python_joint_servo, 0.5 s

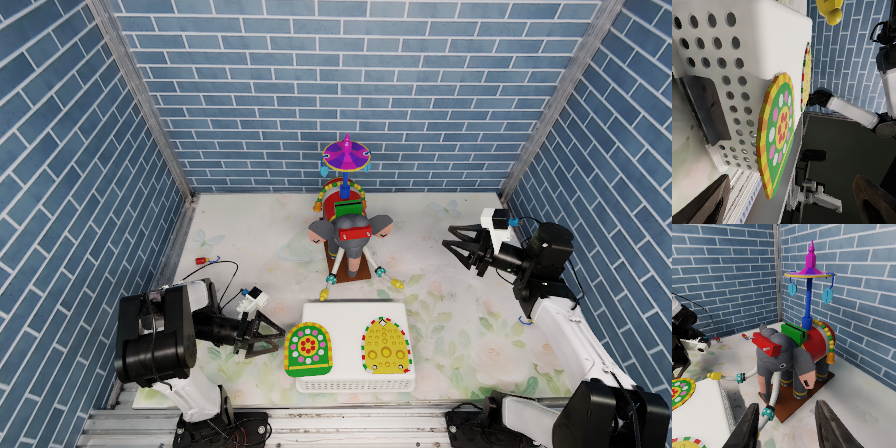R joints -10 68 46 12 -71 -9, 325 -206 301, 50 86 -6, 86 -50 -1, 39. L joints 14 96 42 -84 66 51, 163 189 118, -9 -96 -28, -2 -28 96, 90. Camera -123 63 882, 64 -2 -77, -1 -100 1
right.servo_j([-0.177, 1.192, 0.801, 0.215, -1.232, -0.153])
right.gripper.move(0.039)
left.servo_j([0.241, 1.680, 0.726, -1.461, 1.144, 0.889])
left.gripper.move(0.090)

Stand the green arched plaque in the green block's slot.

right.gripper.move(0.040)
left.servo_j([0.081, 1.537, 0.664, -1.188, 1.252, 0.525])
